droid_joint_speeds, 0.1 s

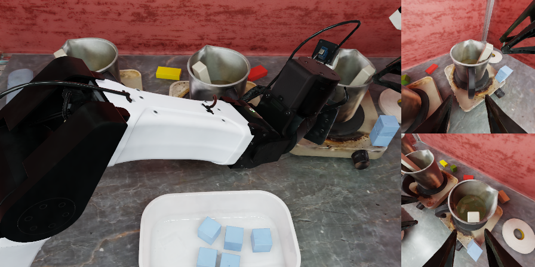R joints -15 97 77 -36 -39 -42, 429 -312 196, 59 48 -65, 64 -77 1, 41. L joints -57 124 90 9 -21 -10, 384 -177 164, 76 -51 -39, -56 -83 0, 48. Camera -85 29 599, 67 -2 -74, 0 -100 2

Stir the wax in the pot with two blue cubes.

[0.05, 0.03, -0.04, 0.13, 0.07, 0.07, 0.54, 0.00, 0.10, 0.11, -0.03, 0.00, 0.00, 0.47]
